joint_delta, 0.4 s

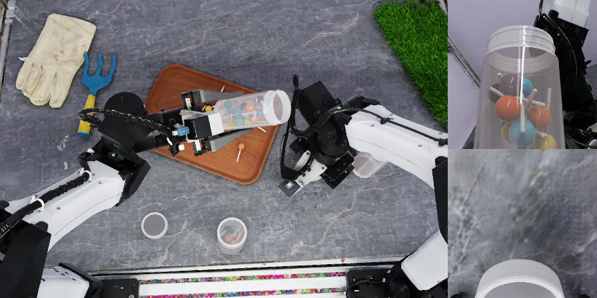R joints 28 101 57 -46 0 -103, 256 -168 13, 0 1 -100, 76 65 1, 78. L joints -29 86 37 52 51 28, 277 3 251, 18 -98 4, -85 -18 -49, 55. Camera -17 46 864, 35 -2 -94, -4 -100 1

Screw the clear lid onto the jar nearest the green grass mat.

R500500500500500500488 L500500500500500500458
